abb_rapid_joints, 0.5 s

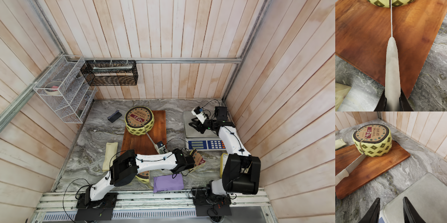R joints -8 83 60 -28 -50 -44, 367 -225 197, 50 71 -50, 82 -58 -1, 31. L joints -74 134 107 -79 -43 -112, 215 -41 63, 60 38 -71, 53 -85 -1, 15. Camera -114 -66 890, 63 -2 -77, -2 -100 0
T_ROB_R: MoveAbsJ [-7.7,83.4,60.3,-28.0,-49.8,-43.7], vmax, fine, tool0;
T_ROB_R: g_MoveTo 30.8;
T_ROB_L: MoveAbsJ [-74.0,133.8,106.8,-79.1,-42.9,-112.3], vmax, fine, tool0;
T_ROB_L: g_MoveTo 15.5;

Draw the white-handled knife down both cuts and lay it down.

T_ROB_R: g_MoveTo 29.9;
T_ROB_L: MoveAbsJ [-74.9,130.8,115.8,-92.7,-46.0,-113.4], vmax, fine, tool0;
T_ROB_L: g_MoveTo 0.0;
